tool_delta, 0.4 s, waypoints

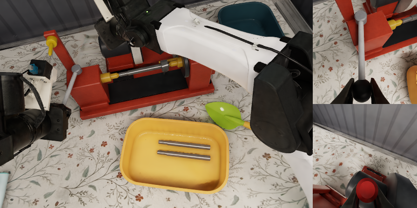R -155 449 471, -51 58 64, 78 0 63, 24. L -252 477 245, 7 77 63, 99 3 -14, 28. Camera 625, -7 88 47, 100 8 0

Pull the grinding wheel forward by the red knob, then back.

R496493484499503500494 L498498500501500494494
